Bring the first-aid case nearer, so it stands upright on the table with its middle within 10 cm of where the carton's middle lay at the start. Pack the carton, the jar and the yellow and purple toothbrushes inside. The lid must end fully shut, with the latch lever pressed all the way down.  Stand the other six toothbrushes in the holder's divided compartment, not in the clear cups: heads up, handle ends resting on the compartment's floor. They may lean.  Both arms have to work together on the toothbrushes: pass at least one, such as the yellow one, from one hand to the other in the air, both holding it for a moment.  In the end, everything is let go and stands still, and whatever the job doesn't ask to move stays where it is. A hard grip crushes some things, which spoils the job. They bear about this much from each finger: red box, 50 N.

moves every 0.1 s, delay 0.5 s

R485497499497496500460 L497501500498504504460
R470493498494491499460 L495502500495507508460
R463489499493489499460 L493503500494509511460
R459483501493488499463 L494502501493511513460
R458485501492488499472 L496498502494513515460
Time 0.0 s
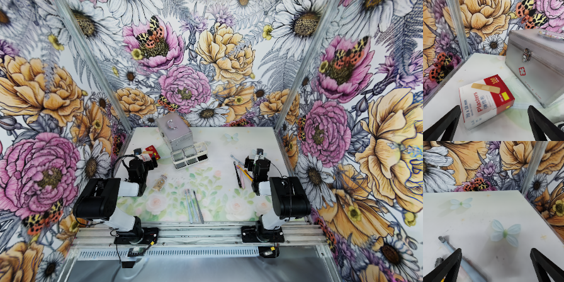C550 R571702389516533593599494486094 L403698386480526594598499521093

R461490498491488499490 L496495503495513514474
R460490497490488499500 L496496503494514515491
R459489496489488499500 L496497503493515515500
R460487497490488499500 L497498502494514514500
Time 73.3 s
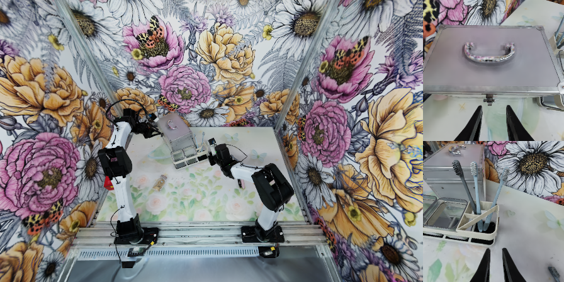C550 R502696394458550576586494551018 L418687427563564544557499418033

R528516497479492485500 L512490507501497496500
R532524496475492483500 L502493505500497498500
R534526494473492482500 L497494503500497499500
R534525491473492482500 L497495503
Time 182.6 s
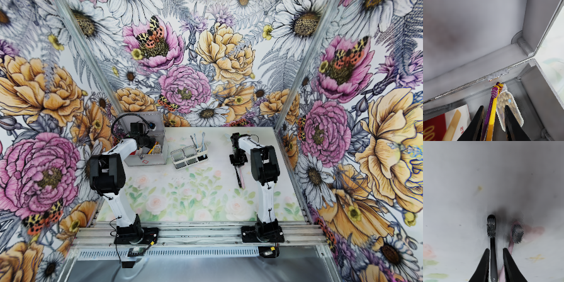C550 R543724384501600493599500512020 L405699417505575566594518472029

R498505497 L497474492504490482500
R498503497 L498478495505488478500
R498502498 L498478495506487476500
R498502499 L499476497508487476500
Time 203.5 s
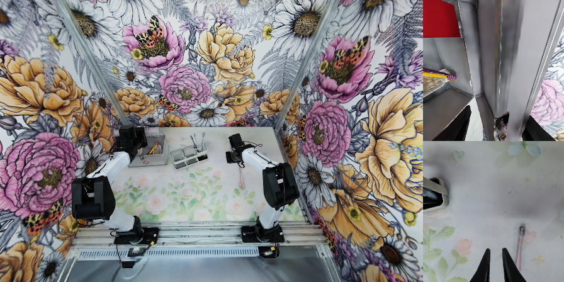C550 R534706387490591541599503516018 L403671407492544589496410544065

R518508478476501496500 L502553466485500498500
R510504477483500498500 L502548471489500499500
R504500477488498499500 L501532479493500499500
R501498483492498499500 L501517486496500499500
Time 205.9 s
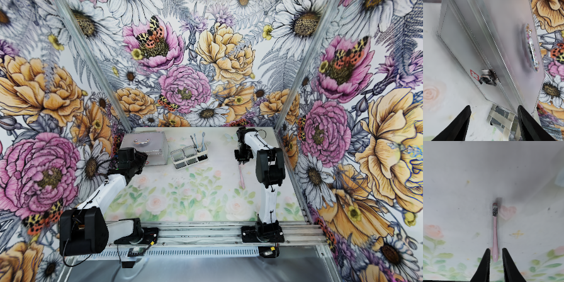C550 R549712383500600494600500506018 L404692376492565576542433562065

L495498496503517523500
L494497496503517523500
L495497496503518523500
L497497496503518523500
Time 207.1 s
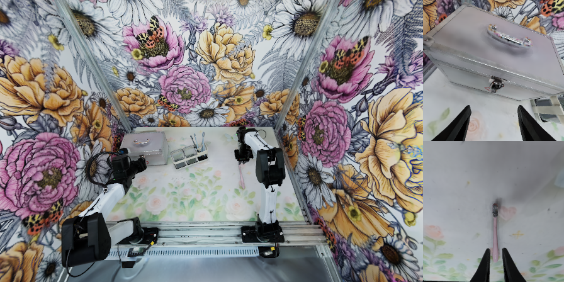C550 R549712383500600494600500506018 L398693373490555583594478526065

L502496499502504503500
L501497498502502502500
L501497498
L501498498
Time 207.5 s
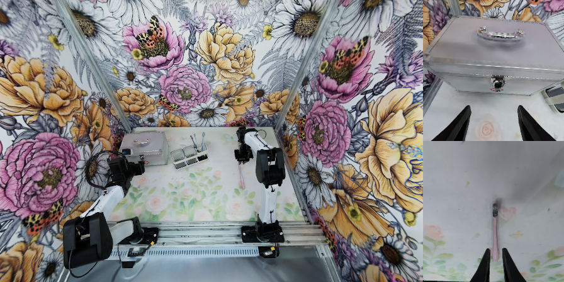C550 R549712383500600494600500506018 L397694372492553585599496512065

hold
hold
hold
hold
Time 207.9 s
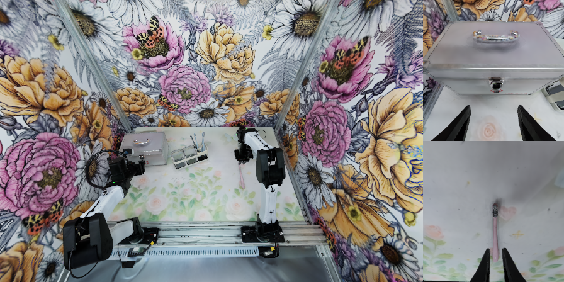C550 R549712383500600494600500506018 L397693373493552585600499509065

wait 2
R500515499 L500500500500500500460
R499529498 L500500500500500500460
R499540496 L500501500500500500460
R500545495 L500500500500500500473
R500537498 L500500500500500500484
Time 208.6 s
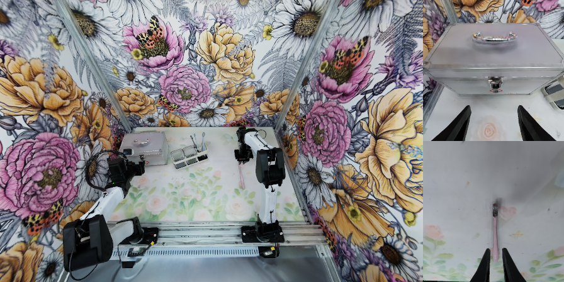C550 R549712383500600494600500506018 L398693372493550586600500508065

R500528501
R500516501
R500510499
R501506497 L500502508
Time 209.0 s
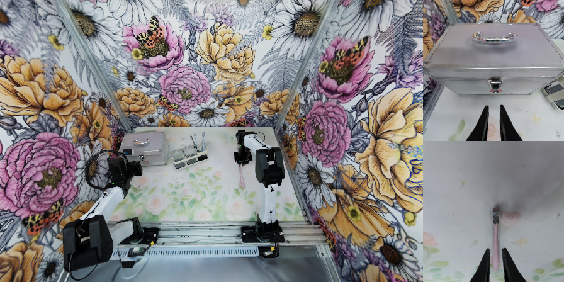C550 R549718383500600494600500506018 L398693372493550586600500508016

R501506494 L500505515
R501505493 L500507522499499500500
R501505492 L500505527
R501504494 L500500523503498500500
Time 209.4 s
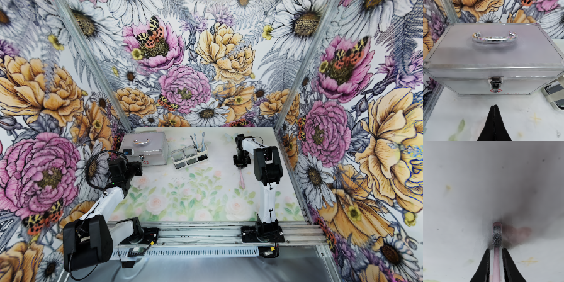C550 R549727383500600495600500506018 L398693372493550586600500508000

R501502497 L499499518504498500500
R501502497 L498503511504498500500
R501502497 L499509508
R501502497 L500514507
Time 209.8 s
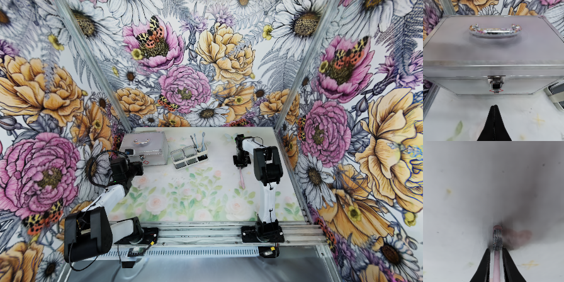C550 R549728383500600496600500506018 L397697375494553584600499508000

R501502497 L501517506
R501502497 L500513509
R500502497 L501510512
R500501497 L501507513
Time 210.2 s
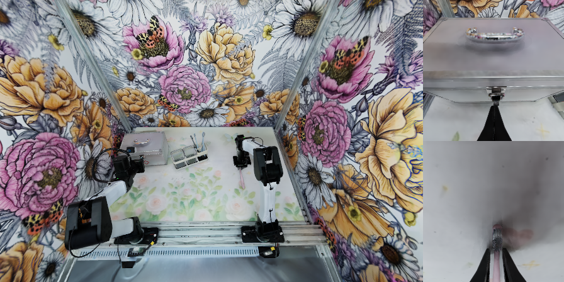C550 R549728383500600495600500506018 L397698379493551586600499508000

R501501497 L501503514
R501502497 L500499516
R500502497 L500496518
R500502497 L500495516
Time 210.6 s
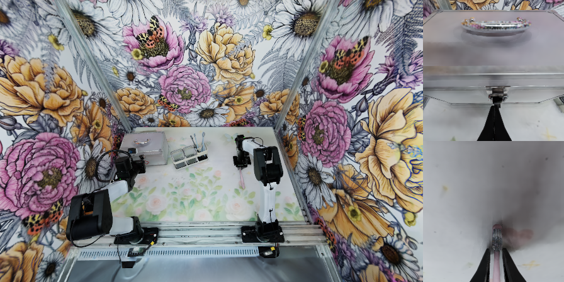C550 R549728383500600495600500506018 L397702381493551586600499508000

R500501497 L500495512
R501501497 L501496509
R501501497 L501496509
R500501497 L501493497
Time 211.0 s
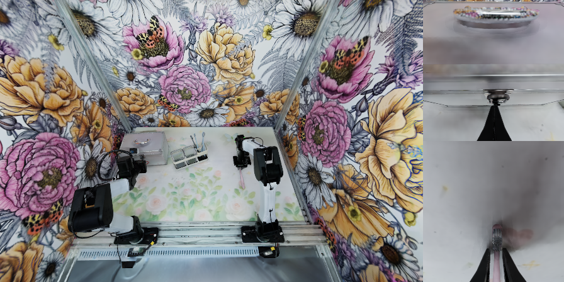C550 R549728383500600495600500506018 L397705382493552585600499508000

R500501497 L502490486
R501501497 L503488477
R501501497 L504493471
R501501497 L504501472497500499500
R500502497 L502509479494500499500
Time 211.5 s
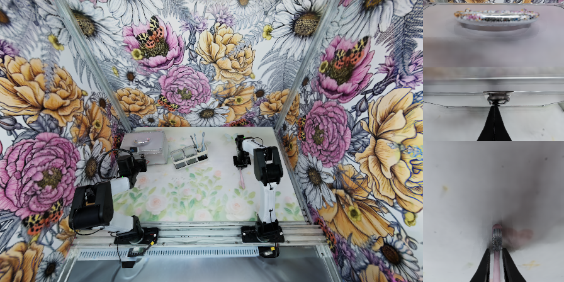C550 R549728383500600496600500506018 L397705384493552585600499508000

R501501497 L501511481494499499500
R501501497 L501510483495500499500
R500501497 L501509482495500499500
R501502497 L500507483496500499500
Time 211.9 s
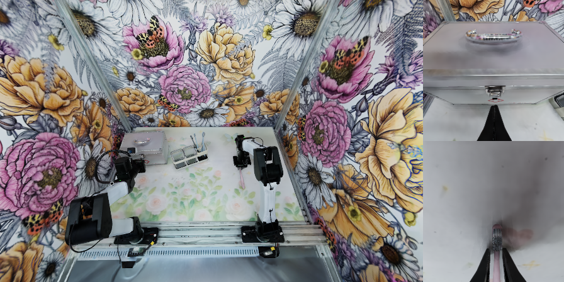C550 R549728383500600496600500506018 L398698380493546588600500508000

R501501497 L501507484496500499500
R500501497 L502508484496500499500
R500501497 L503509484495501499500
R501501497 L502509487495501499500
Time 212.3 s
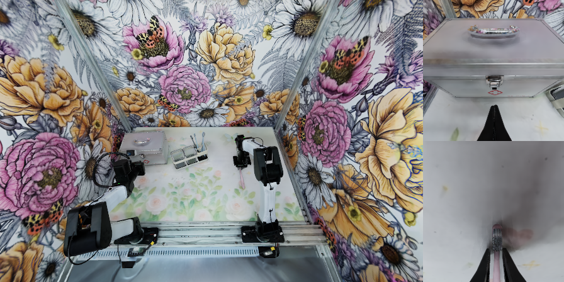C550 R549728383500600496600500506018 L398698376492547588600500509000

R500501497 L501510490495501500500
R500501497 L501511492496501500500
R501501497 L501511493496501500500
R501501497 L501510494496501500500
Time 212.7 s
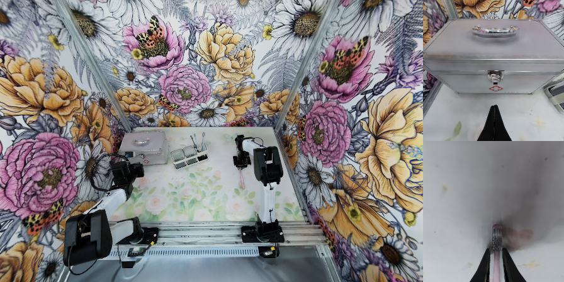C550 R549728383500600496600500506018 L398697372492547588600500510000

R500501497 L501508495497501500500
R500501497 L501507495
R501501497 L501505496
R501501497 L501502498
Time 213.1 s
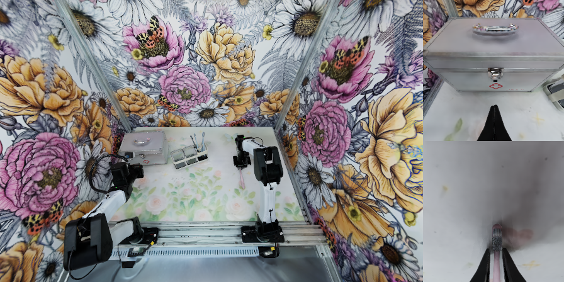C550 R549728383500600496600500506018 L398697371492548587600500509000

R500501497
R500501497
R500501497
R501501497
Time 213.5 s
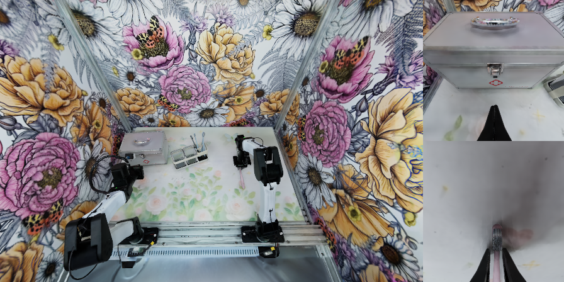C550 R549728383500600496600500506018 L398699370492550586600500509000

R501501497
R500501497499500500482 L501489492500500500540
R500501497499500500482 L501479484500499500540
R500499498499500500494 L502470477500500500540
R500499498499500500495 L501468475499500499521
R500484498499499500495 L501481483497500499514
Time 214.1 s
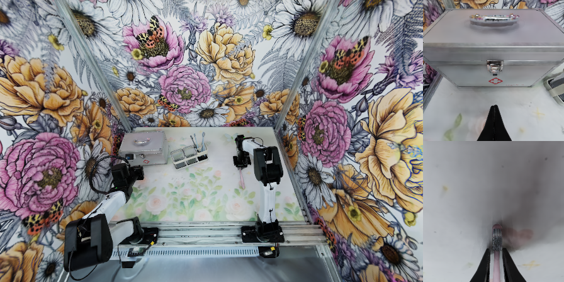C550 R549728383500600496600500506018 L398699369493551586600500509000

R499469498 L501495490495500499500
R499457498500499500495 L502505496494500498500
R493444503508498502495 L501504499496500499500
R487436508517497504495 L500498501
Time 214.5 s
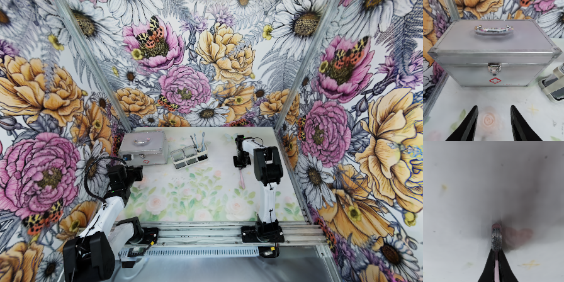C550 R549728383500600495600500506007 L399692364492547588600500509050

R486439509519497504495 L500495503
R483445507522497505495 L500494503
R481453507523497506495 L500495503
R478454507526496507495 L499497501
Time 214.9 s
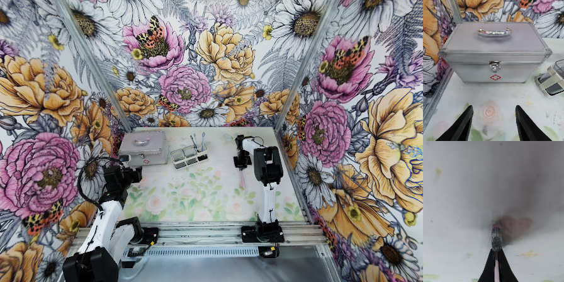C550 R549725380501600490600499506007 L399690360492550586600500509059

R475448513530496508495
R474443517533496509495
R474442518534497510495
R474442518534497510495
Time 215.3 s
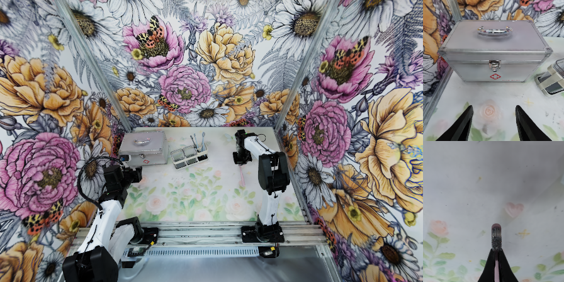C550 R545711379498600505600502509007 L399689361492551586600500509059

R475442518534497510495
R474440519534497510495
R475437519535497510495
R476435519536498510495
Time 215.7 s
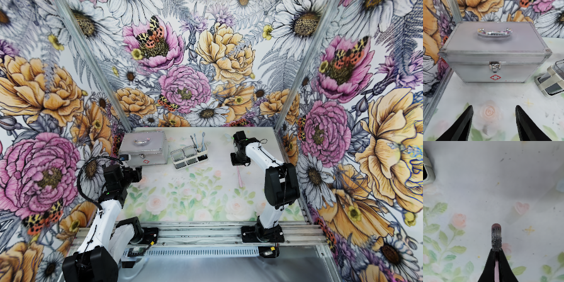C550 R539701377491597524599505515007 L399689361492551586600500509059

R476433518536498510495
R476431517536498510495
R477428517537498511495
R477427516537499511495
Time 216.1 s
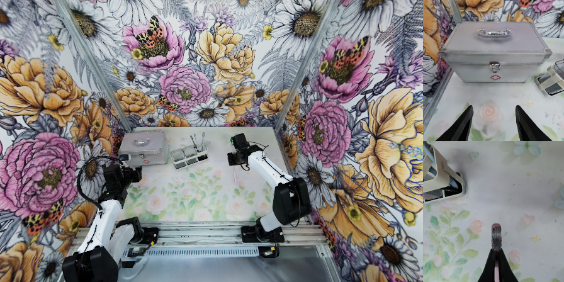C550 R532692376482587545597509522007 L399689361492551586600500509059

R478425514538499512495
R477422513538499512495
R479420512538499512495
R486429512532500510495
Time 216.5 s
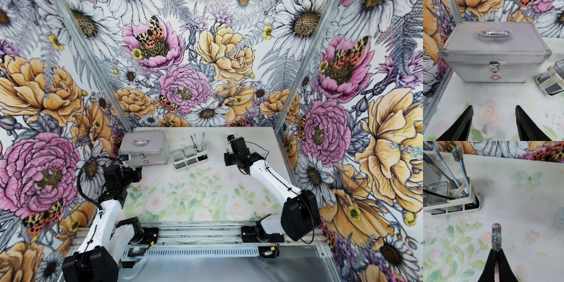C550 R525683376474575561595509529007 L399689361492551586600500509059

R487428510532500511495
R486426508533499511495
R478423512536498512495
R473421517537498513495
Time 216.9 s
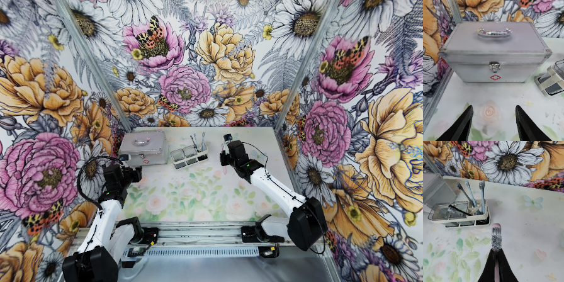C550 R517672377465554577593508536007 L399689361492551586600500509059

R481431516531500511495
R483446523524501509495
R483453530520502509495
R486455527518502508495
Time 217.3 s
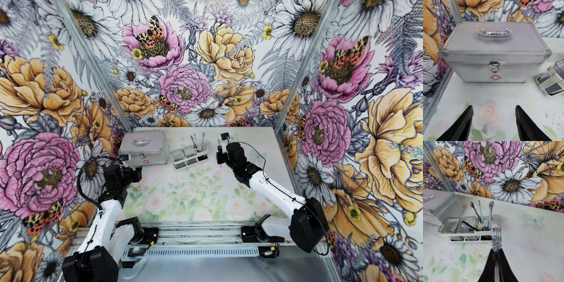C550 R511664379460536584591505541007 L399689361492551586600500509059

R486454529516502508495
R489450527516502509495
R488449529516502509495
R492453520515501508495
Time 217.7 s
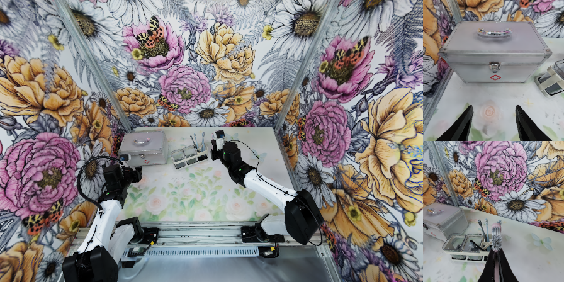C550 R503658384456519587589502545007 L399689361492551586600500509059

R495456518514501508495
R496454517513501508495
R495454518513501508495
R495455516513501507495
